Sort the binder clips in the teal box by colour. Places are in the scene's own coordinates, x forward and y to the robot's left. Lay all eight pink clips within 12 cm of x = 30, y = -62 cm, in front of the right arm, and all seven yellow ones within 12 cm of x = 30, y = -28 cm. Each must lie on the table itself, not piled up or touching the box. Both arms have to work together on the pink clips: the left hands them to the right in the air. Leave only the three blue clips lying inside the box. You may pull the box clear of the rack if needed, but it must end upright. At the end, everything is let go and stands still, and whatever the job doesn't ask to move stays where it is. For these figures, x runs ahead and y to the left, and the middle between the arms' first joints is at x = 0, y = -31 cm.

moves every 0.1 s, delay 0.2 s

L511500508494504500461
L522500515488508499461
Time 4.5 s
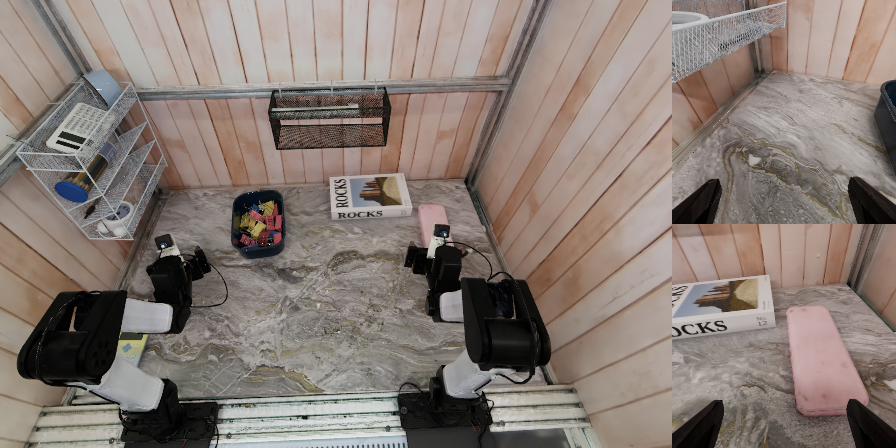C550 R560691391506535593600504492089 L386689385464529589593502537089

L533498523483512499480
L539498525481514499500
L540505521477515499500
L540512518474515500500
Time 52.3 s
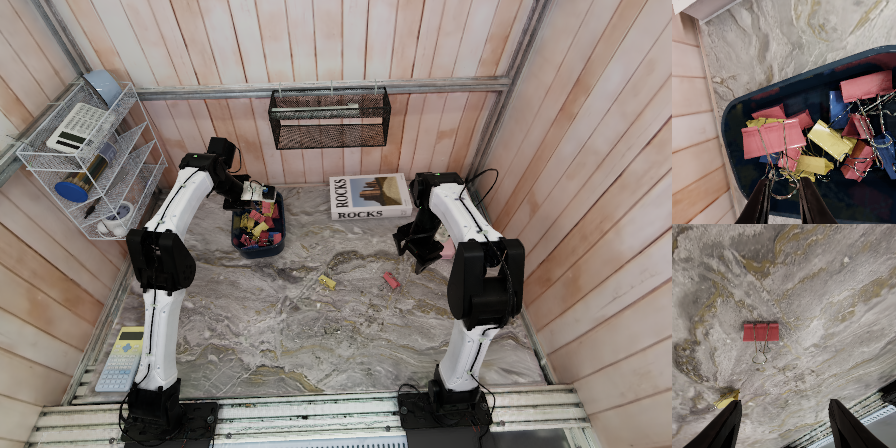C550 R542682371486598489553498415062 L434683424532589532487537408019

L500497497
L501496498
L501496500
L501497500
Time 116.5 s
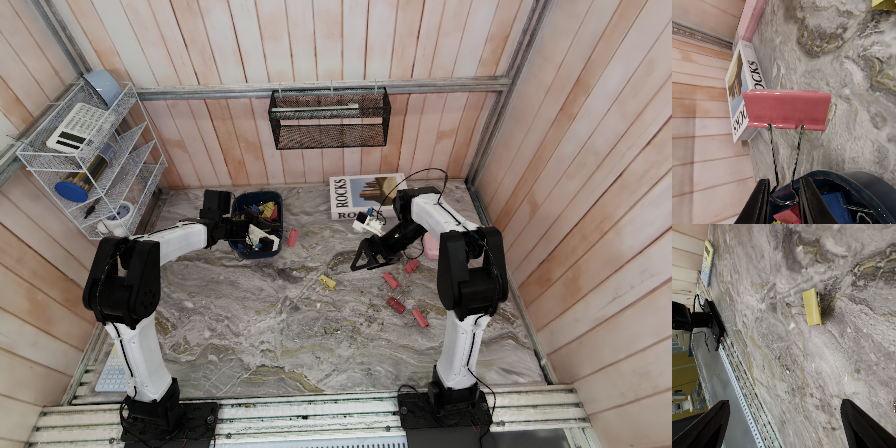C550 R510682367428565478552573545080 L454688403579550536473581447020

R472478520496523521500 L514467498517506485490
R472479520496522521500 L513469498516506485490
R471478520496522521500 L513474496515506485490
R470476521497521522500 L513480495513506485490
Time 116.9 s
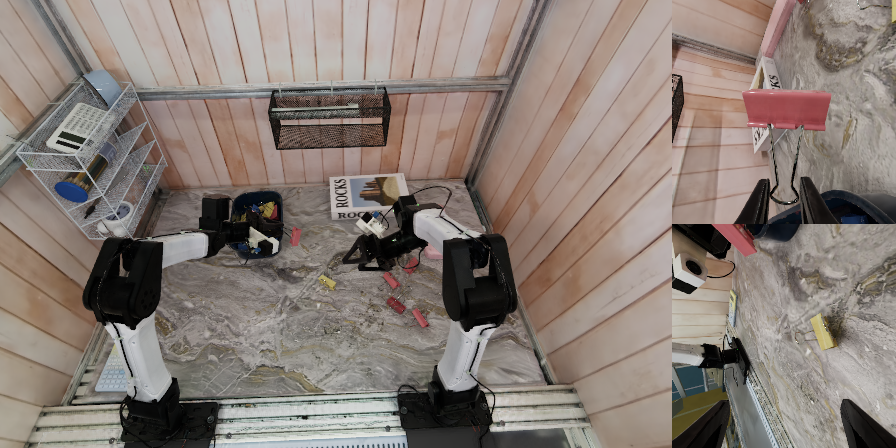C550 R505683370416553492550583523080 L457684403586536537482589458020

R471473523498521522500 L513485494512506486490
R472470524500521522500 L513487494512506486490
R473467525501521522500 L514486492512506486490
R473465524502522522500 L516485491513506486490
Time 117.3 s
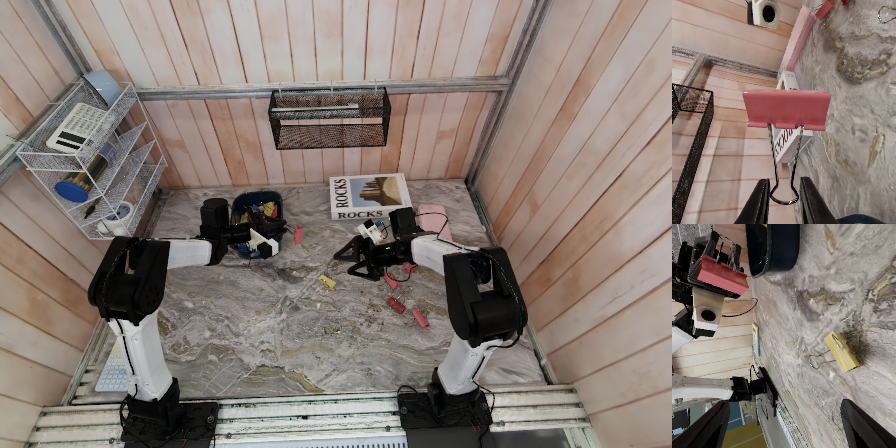C550 R498684372409541507541591501080 L460682402591521536491594467020

R475463525502523521500 L517484489513506486490
R476463525502524521500 L518484488513506486490
R478466525501524521500 L512484490510504489490
R480472523500525521500 L506484492508502492490
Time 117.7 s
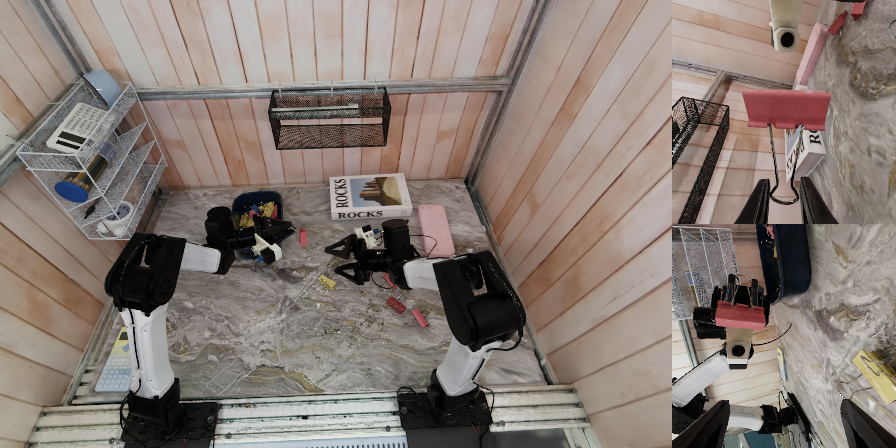C550 R491683375407529524526596486080 L464682401595508531500597476020

R478475523501521518500 L501484495506500495490
R477475523503516515500 L500487496504499496490
R480474522505512513500 L500491496502499497490
R482473521507508510500 L500493497
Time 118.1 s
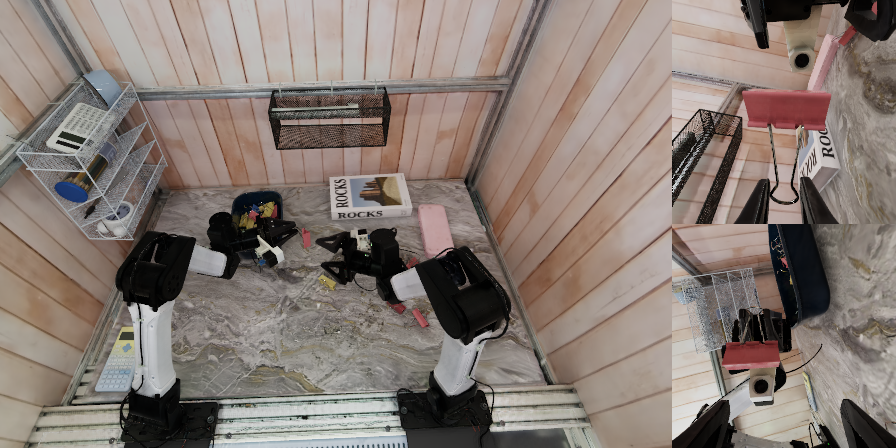C550 R483682380411520540511596476080 L467680399596500528505598482020

R483472518508505508500 L500494498
R484474514509503507500 L500495499
R485478511508502506500 L500496500
R484480508508501506500 L502497498
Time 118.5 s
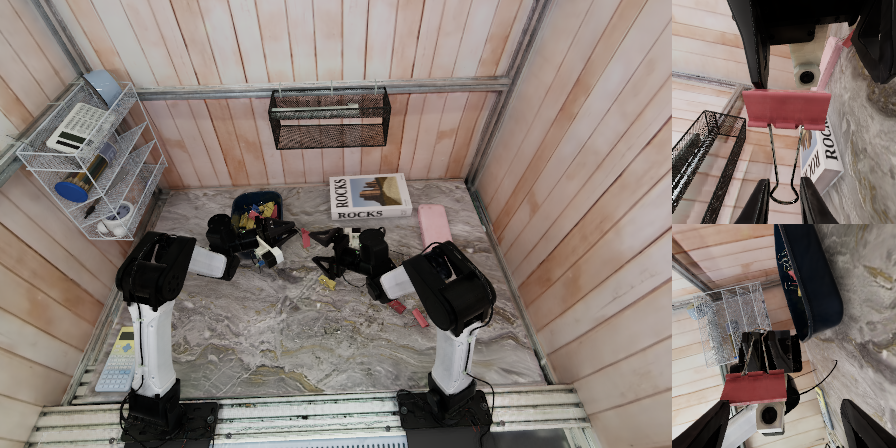C550 R479681385413517547505596474080 L466679399596498529507598482020

R483480507508500505500 L504497496
R482480506507500505500 L505497494502503500490
R481480505507499505500 L507497492502504501490
R482481503507499505500 L508497491502505501490
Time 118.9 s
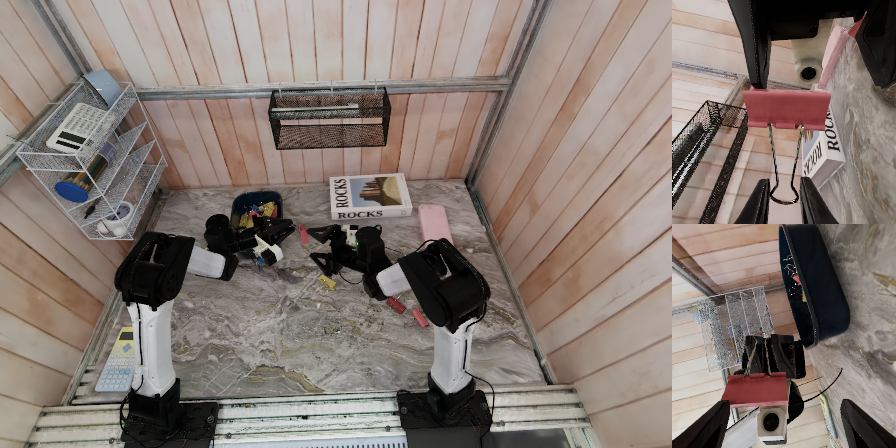C550 R477681387414516549504597475080 L464679401594498533509598482020

R484481501507499505500 L510498489502506501490
R485481499506498505500 L511498487502507501490
R486481499506498505500 L512498487502508501490
R486481498506498505500 L512498487502508501490
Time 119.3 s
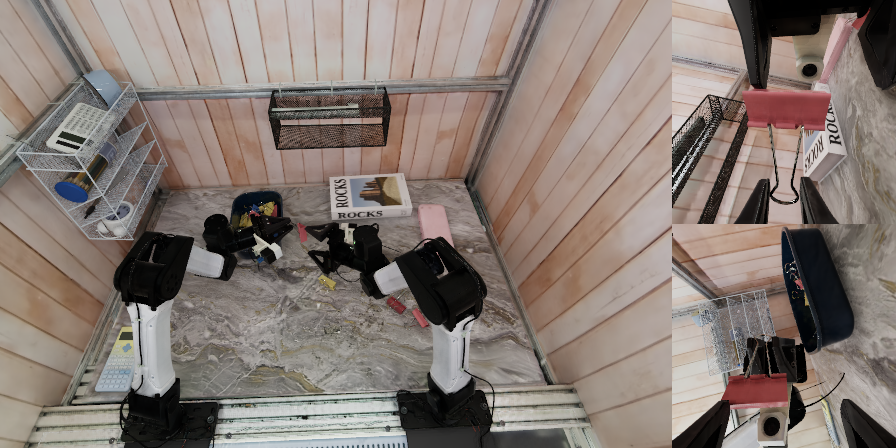C550 R476681389415516550503597475080 L463678402593497536510598482020

R486481498507498505500 L512498487502508501490
R486481498507498505500 L512498487502508501490
R486482498506498505463 L512498486502508501490
R486482498506497505463 L512498486502508501490
R486485497505497504480 L512497487502508501490
R488491495504497503500 L512496487503508501490
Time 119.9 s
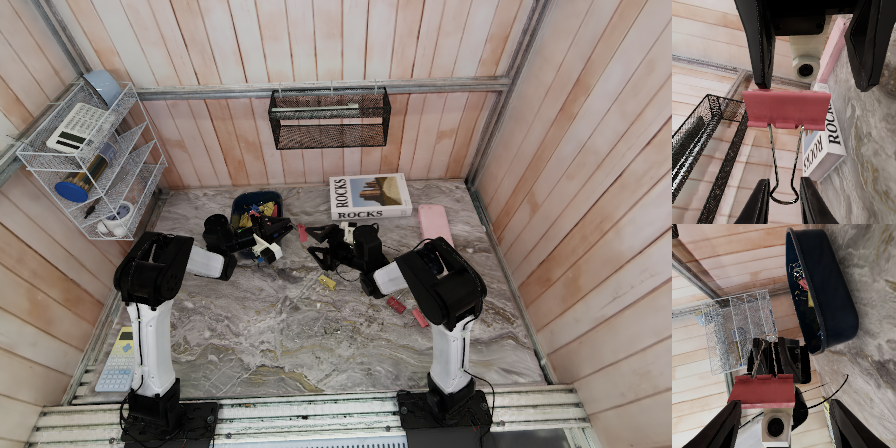C550 R476679390415514551502597477054 L463679402593498536509598482020

R488491495503497503500 L512496487503508501490
R488491495503497502500 L512496487503508501490
R488491495503497502500 L512496487503508501490
R488491495503497502500 L512496487503508501490
